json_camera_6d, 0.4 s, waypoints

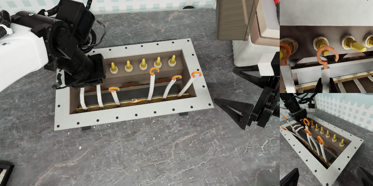R 201 -15 403, -76 -36 55, 60 -72 36, 93. L -123 -34 529, 17 27 95, 97 -21 -12, 10. Camera 565, 1 -42 -91
{"right": {"position": [0.201, -0.015, 0.403], "rotation": [-0.264, -0.596, -0.759, 0.599, -0.718, 0.355], "gripper": 0.093}, "left": {"position": [-0.123, -0.034, 0.529], "rotation": [-0.169, -0.939, 0.301, 0.970, -0.212, -0.118], "gripper": 0.010}}

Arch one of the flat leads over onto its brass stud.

{"right": {"position": [0.201, -0.015, 0.404], "rotation": [-0.267, -0.589, -0.763, 0.604, -0.719, 0.344], "gripper": 0.093}, "left": {"position": [-0.125, -0.033, 0.532], "rotation": [-0.165, -0.916, 0.366, 0.969, -0.220, -0.113], "gripper": 0.000}}
